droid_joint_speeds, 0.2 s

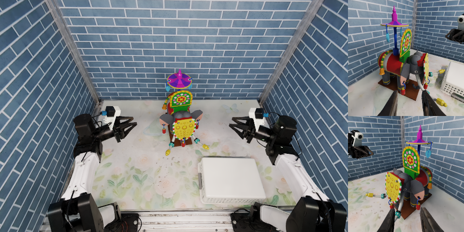R joints -10 68 46 14 -70 -8, 325 -206 302, 50 86 -5, 86 -51 0, 34. L joints 16 70 47 9 72 10, 331 231 298, 54 -84 -8, -84 -54 4, 34. Camera -123 63 882, 64 -2 -77, -1 -100 1

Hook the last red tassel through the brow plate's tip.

[0.00, 0.00, 0.00, 0.00, 0.00, 0.00, 0.63, -0.01, -0.01, -0.02, 0.04, -0.01, -0.02, 0.63]
